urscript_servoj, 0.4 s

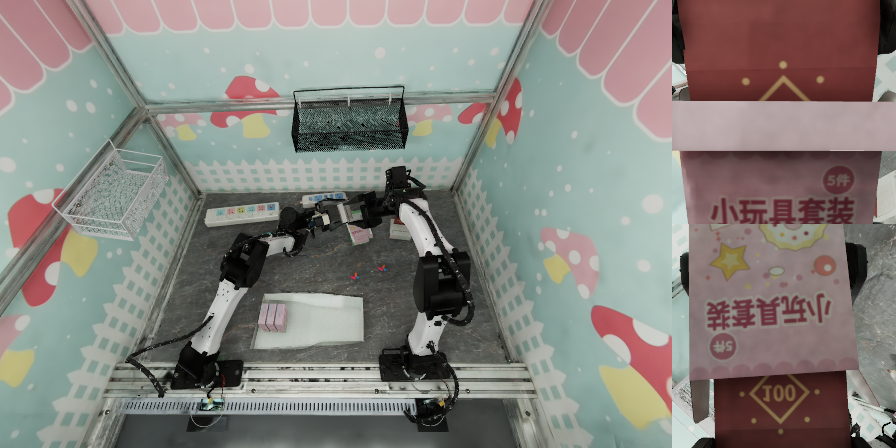R joints 5 101 90 -47 -53 75, 404 -136 235, 26 81 -52, -70 -22 -68, 57. L joints -30 153 106 75 55 26, 466 -121 175, 3 -96 26, -65 -22 -73, 65. Camera -152 -93 922, 60 0 -80, -3 -100 -2
servoj([0.0854, 1.7643, 1.5685, -0.8207, -0.9173, 1.3091]) # right
rq_move(99) # right
servoj([-0.5266, 2.6726, 1.8456, 1.3123, 0.9566, 0.4464]) # left
rq_move(77) # left

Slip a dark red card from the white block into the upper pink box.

servoj([0.0856, 1.7791, 1.5953, -0.8374, -0.9157, 1.3109]) # right
rq_move(109) # right
rq_move(88) # left
